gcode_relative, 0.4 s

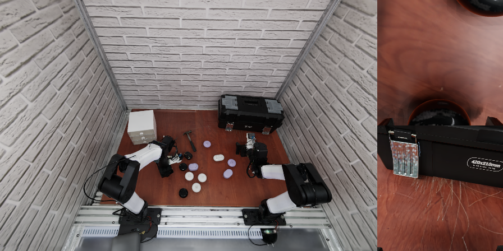R 385 -281 79, 91 4 -42, 7 -100 5, 88. L 234 207 24, 0 0 -100, -90 -44 0, 73. Camera -121 81 877, 63 -1 -78, 0 -100 2

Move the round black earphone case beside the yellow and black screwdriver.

T2 G91 G1 X-0.1 Y0.1 Z-0.5
